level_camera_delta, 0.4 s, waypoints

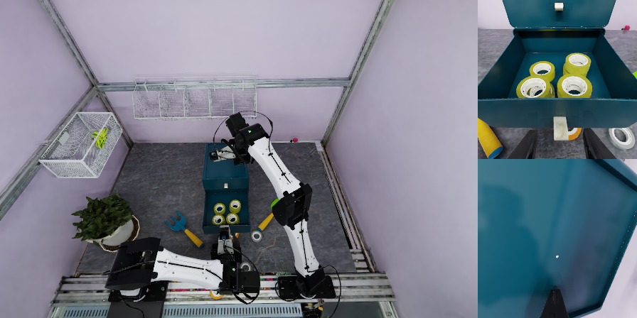R -23 665 560, -23 89 39, -23 -44 87, 0. L -52 774 267, -3 38 92, 100 -1 4, 45. Camera 899, -1 77 64, 100 1 0

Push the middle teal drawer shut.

R501508499499500500500 L491511542501502505501
